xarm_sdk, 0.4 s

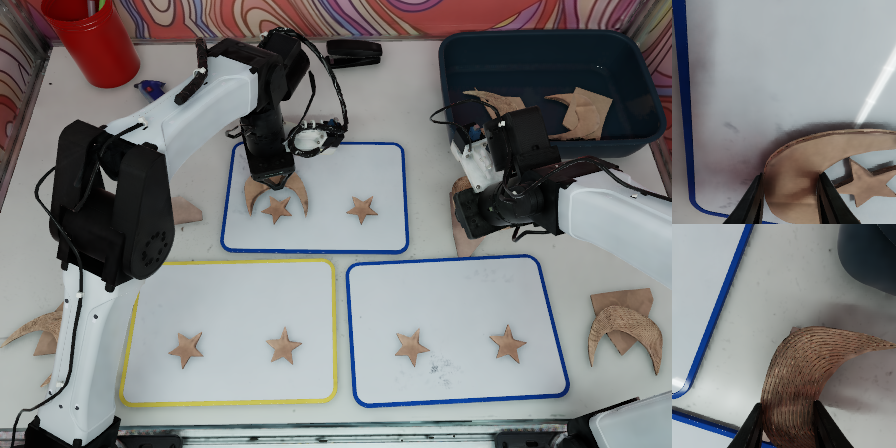R 340 -204 54, 38 13 -91, 36 -93 1, 36. L 428 102 25, 3 1 -100, -97 -24 -3, 37. Camera -11 -3 718, 45 0 -89, -1 -100 -1
right.set_servo_cartesian([340.2, -203.8, 53.9, 179.3, -23.8, 21.3])
right.set_gripper_position(311)
left.set_servo_cartesian([428.5, 102.3, 24.9, -178.2, 0.0, -76.1])
left.set_gripper_position(322)

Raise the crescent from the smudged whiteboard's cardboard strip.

right.set_servo_cartesian([340.2, -203.8, 54.0, 179.3, -23.9, 21.3])
right.set_gripper_position(224)
left.set_servo_cartesian([426.5, 103.1, 20.8, -178.5, 0.2, -75.8])
left.set_gripper_position(229)
